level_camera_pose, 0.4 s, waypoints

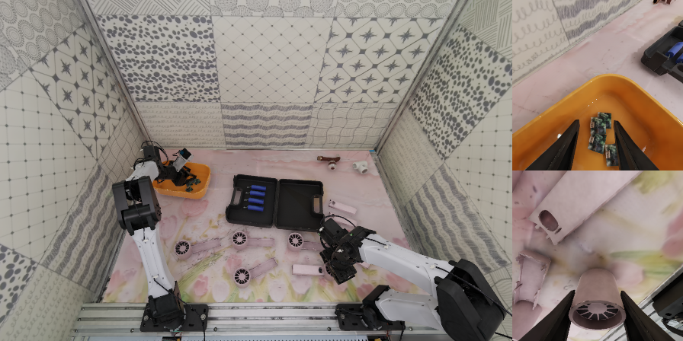R 272 852 257, 0 100 0, 40 0 -92, 58. L -283 823 657, 59 65 48, 65 -2 -76, 49. Camera 886, 1 77 64, 100 -1 0
R568713314500600500540500408058 L429706414559565548565498424049

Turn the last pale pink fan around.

R568700314500600500541500409040 L431697411559565548564498423053
